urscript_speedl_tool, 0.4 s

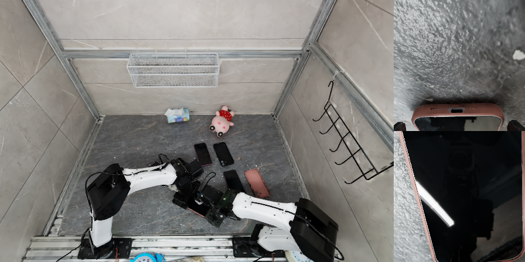R 77 864 235, -13 99 10, 61 0 80, 0. L -29 861 305, 19 97 -13, 50 2 87, 86. Camera 888, 0 77 64, 100 0 0

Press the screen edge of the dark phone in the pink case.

speedl(in_tool([0.000, 0.000, 0.000, 0.00, 0.00, 0.00]), a=5) # right
rq_move(255) # right
speedl(in_tool([-0.002, 0.001, 0.000, 0.00, 0.00, 0.00]), a=5) # left
rq_move(14) # left
